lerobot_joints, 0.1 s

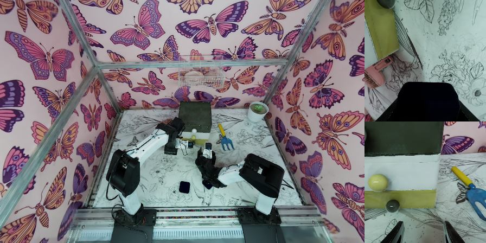R joints 55 106 37 40 56 26, 333 -70 88, 95 -8 -29, -9 -100 -2, 50. L joints -31 102 82 -59 -7 66, 332 125 122, 24 0 -97, -96 12 -24, 58. Camera -105 61 898, 63 0 -78, -1 -100 -2
{"right_j1.pos": 55.2, "right_j2.pos": 106.4, "right_j3.pos": 36.9, "right_j4.pos": 40.4, "right_j5.pos": 56.3, "right_j6.pos": 25.6, "right_grip.pos": 54, "left_j1.pos": -31.2, "left_j2.pos": 102.4, "left_j3.pos": 82.4, "left_j4.pos": -58.5, "left_j5.pos": -7.3, "left_j6.pos": 66.3, "left_grip.pos": 63}

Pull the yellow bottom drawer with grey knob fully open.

{"right_j1.pos": 58.4, "right_j2.pos": 115.1, "right_j3.pos": 44.3, "right_j4.pos": 37.3, "right_j5.pos": 60.0, "right_j6.pos": 29.0, "right_grip.pos": 53, "left_j1.pos": -26.7, "left_j2.pos": 100.3, "left_j3.pos": 86.0, "left_j4.pos": -57.4, "left_j5.pos": -7.8, "left_j6.pos": 70.7, "left_grip.pos": 18}
